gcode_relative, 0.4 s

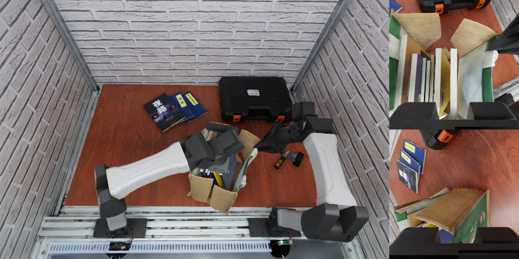R 244 -220 232, 34 45 -83, -47 -68 -56, 11. L 158 -82 240, 40 -38 -83, -37 -90 24, 9. Camera -118 25 928, 54 -1 -84, -1 -100 1

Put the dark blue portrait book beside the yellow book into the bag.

T1 G91 G1 X0.0 Y0.0 Z0.0 A0.0 B0.0 C0.0 S0.0
T2 G91 G1 X5.2 Y2.0 Z-9.5 A0.9 B0.8 C0.0 S0.0
